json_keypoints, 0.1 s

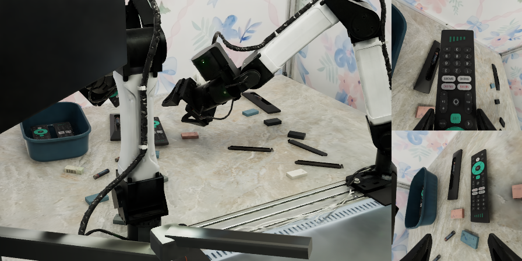R 355 62 113, 78 35 -52, -14 -71 -69, 64. L 436 198 167, 68 -54 -49, -10 -73 67, 44. Camera -829 658 639, 80 -44 -40, -48 -88 1
{"right": {"points": [261.6, 20.4, 175.6, 360.8, 92.4, 141.7, 348.7, 32.5, 83.7]}, "left": {"points": [354.1, 263.2, 225.4, 432.8, 174.7, 188.0, 439.0, 221.4, 145.0]}}

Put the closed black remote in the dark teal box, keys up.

{"right": {"points": [291.9, 39.1, 165.9, 390.5, 92.9, 106.0, 371.9, 18.9, 69.0]}, "left": {"points": [379.5, 283.1, 228.9, 458.1, 211.8, 167.6, 464.0, 255.7, 144.5]}}
